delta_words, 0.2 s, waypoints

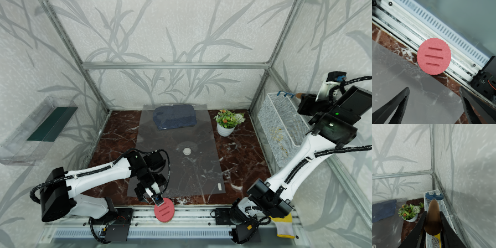R 449 377 440, 19 27 94, 98 2 -20, 24. L -152 773 209, 22 93 -29, -80 1 -59, 93. Camera 883, -1 77 64, 100 1 0

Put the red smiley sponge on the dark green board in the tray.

R right 1 down 9 away 3 tipnear 1 close 24 L right 3 down 6 near 4 tipnear 2 tipright 1 open 1
